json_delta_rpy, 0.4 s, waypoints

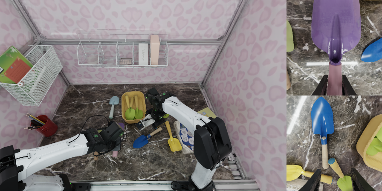R 308 -111 120, 3 19 -98, 84 52 13, 51. L 205 91 79, 28 -13 -95, 2 -99 14, 22. Camera -45 -59 803, 64 -1 -77, -1 -100 0

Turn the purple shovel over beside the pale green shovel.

{"right": {"position": {"x": -11.6, "y": -13.7, "z": 0.0}, "rotation": {"roll": -7.1, "pitch": 5.0, "yaw": 2.1}}, "left": {"position": {"x": -0.4, "y": 17.5, "z": -44.0}, "rotation": {"roll": 7.5, "pitch": -1.3, "yaw": -1.2}, "grip": 0.00}}
